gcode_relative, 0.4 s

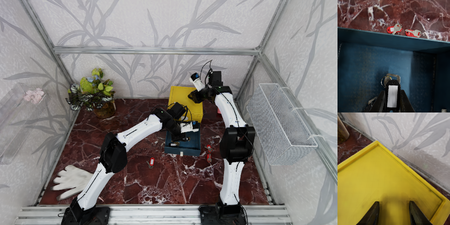R 561 -198 233, 59 49 -64, 64 -77 0, 45. L 346 -146 121, 0 -53 -85, -100 -5 3, 22. Camera -108 -49 898, 63 -1 -78, 0 -100 1

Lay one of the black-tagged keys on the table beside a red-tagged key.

T1 G91 G1 X0.6 Y0.3 Z2.2 A0.0 B0.0 C0.0 S46.0
T2 G91 G1 X-15.5 Y16.3 Z38.7 A0.0 B-0.2 C2.1 S16.7
